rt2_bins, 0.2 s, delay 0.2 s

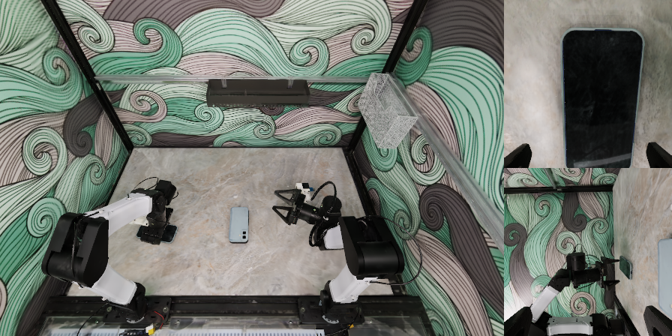R 308 -141 176, 42 91 -1, -3 0 -100, 92. L 256 298 51, 6 26 -96, 99 -13 3, 92. Camera -137 -51 883, 65 0 -76, 0 -100 0

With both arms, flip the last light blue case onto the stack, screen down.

0 128 128 128 128 128 128 0 129 129 124 128 131 129 0
